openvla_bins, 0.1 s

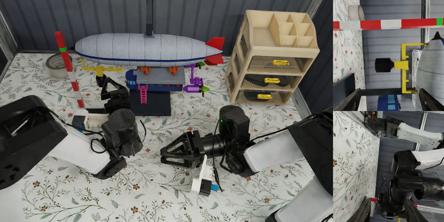R -2 113 633, -98 18 -11, 0 -52 -85, 45. L -158 -50 703, -39 -74 55, 8 -62 -78, 83. Camera 696, 5 -63 -78

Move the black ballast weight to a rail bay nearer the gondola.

128 128 128 128 128 128 130 129 130 127 128 128 128 240
